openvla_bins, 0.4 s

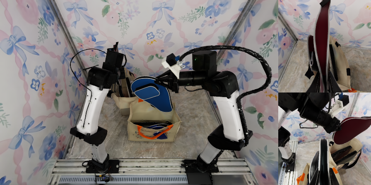R 82 -54 530, -90 1 43, 27 -77 58, 15. L -129 -118 668, -10 -29 95, 99 -13 7, 15. Camera 900, 0 -63 -78

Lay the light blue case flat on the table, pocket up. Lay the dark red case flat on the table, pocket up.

128 128 127 128 128 128 0 104 126 120 137 107 146 0
